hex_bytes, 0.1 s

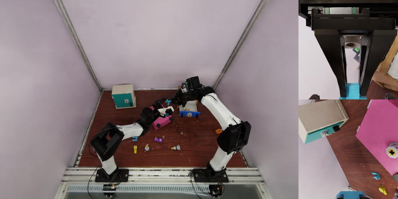R 136 619 512, -72 63 29, 50 76 -42, 15. L 110 619 489, 72 -10 69, 50 76 -41, 68. Camera 873, -1 77 64, 100 2 0

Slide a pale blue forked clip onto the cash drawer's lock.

8017F97EE80C8047F8FFF8057FF7FF800800800482
